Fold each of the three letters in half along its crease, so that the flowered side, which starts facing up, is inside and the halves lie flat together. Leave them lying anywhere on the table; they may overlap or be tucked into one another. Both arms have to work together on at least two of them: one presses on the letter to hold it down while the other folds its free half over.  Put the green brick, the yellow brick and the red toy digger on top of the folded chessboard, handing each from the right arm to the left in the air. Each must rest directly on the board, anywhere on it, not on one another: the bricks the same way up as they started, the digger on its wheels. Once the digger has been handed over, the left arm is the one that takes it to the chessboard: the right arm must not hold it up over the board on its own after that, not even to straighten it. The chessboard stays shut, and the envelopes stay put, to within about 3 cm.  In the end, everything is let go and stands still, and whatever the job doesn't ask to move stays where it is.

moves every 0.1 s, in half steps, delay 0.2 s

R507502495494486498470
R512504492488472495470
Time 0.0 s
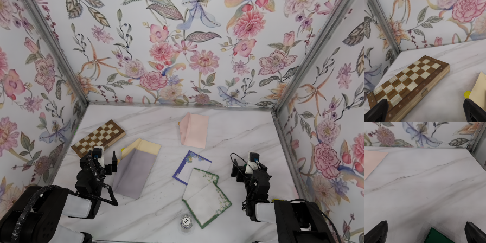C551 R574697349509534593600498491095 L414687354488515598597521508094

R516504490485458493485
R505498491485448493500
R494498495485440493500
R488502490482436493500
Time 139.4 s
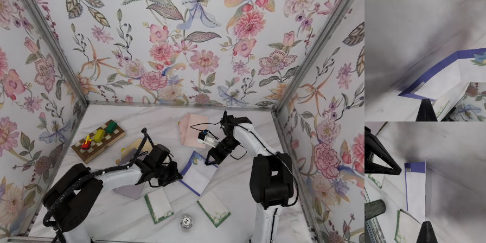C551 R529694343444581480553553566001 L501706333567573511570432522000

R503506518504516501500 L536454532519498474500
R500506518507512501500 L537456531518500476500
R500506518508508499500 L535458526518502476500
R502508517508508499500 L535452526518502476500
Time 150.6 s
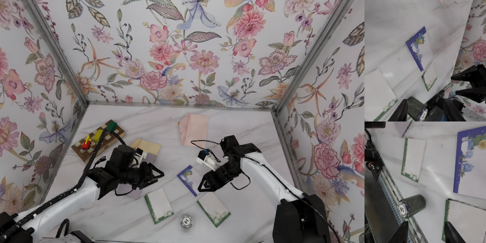C551 R521684313436575482558562552046 L480683323576563520560422517045

R499498504
R498498506
R498498506
R498498506
R499498504
hold
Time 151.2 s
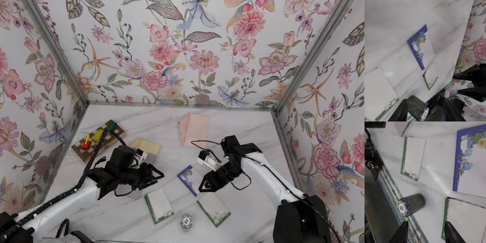C551 R522684313436575482558562552046 L480683323575563519561422516045

hold
hold
hold
hold
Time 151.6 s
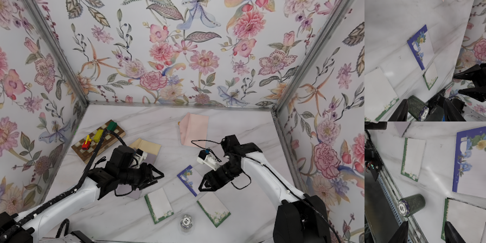C551 R522684313436575482558562553046 L480683323575563519561422517045

hold
hold
hold
hold
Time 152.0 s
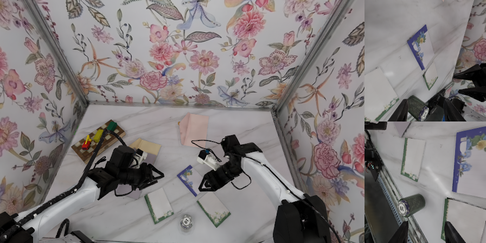C551 R522684313436575482558562553046 L480683323575563519561422517045

hold
hold
hold
hold
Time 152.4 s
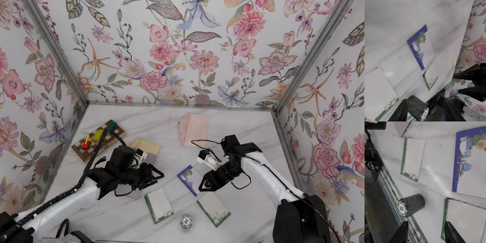C551 R522684313436575482558562553046 L480683323575563519561422517045

hold
hold
hold
hold
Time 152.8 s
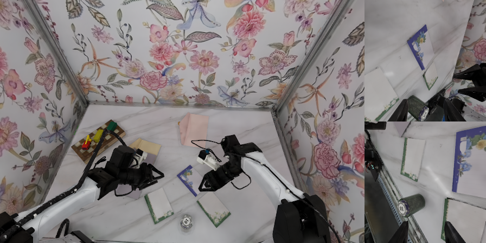C551 R522684313436575482558562553046 L480683323575563519561422517045

done
